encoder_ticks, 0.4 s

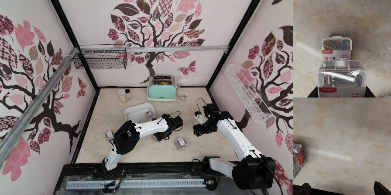R joints 1 67 54 -70 -2 -13, 200 -294 133, 12 3 -99, 25 -97 0, 85. L joints -62 119 96 -69 -9 -94, 200 -31 73, 14 11 -98, 52 -86 -2, 49. Camera -128 62 886, 65 0 -76, -2 -100 -1
2061,2812,2667,1250,2029,1898,85,1341,3405,3142,1267,1947,976,49

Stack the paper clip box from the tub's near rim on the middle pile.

2061,2812,2667,1250,2029,1898,85,1387,3373,3024,1382,1973,1026,37
